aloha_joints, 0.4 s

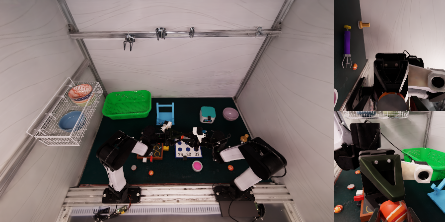R joints 26 92 20 72 -49 0, 258 -42 181, 27 96 0, 96 -27 0, 31. L joints -32 104 34 70 53 -90, 265 -21 179, 8 -100 0, 0 0 100, 45. Camera -129 57 874, 65 0 -76, -1 -100 -1
[-0.564, 1.814, 0.594, 1.219, 0.930, -1.571, 0.48, 0.446, 1.603, 0.348, 1.261, -0.861, -0.005, 0.33]

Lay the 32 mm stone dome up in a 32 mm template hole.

[-0.493, 1.742, 0.590, 1.149, 0.999, -1.571, 0.49, 0.364, 1.446, 0.310, 1.048, -0.906, -0.044, 0.29]
